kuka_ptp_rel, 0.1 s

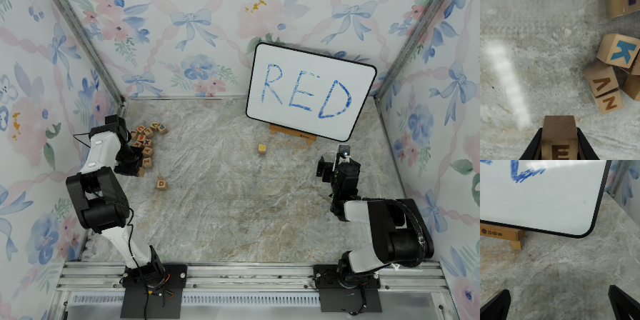R joints 4 89 21 44 12 0, 383 -315 80, 90 -15 -41, -13 -99 8, 93. L joints 17 108 84 -63 -1 -64, 346 406 82, 4 2 -100, 98 -17 3, 29. Camera -104 12 972, 48 2 -88, 1 -100 -2

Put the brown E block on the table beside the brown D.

L: PTP_REL {A1 -0.22, A2 -1.50, A3 -1.70, A4 1.02, A5 0.30, A6 2.26}
L: GRIP(0.0)
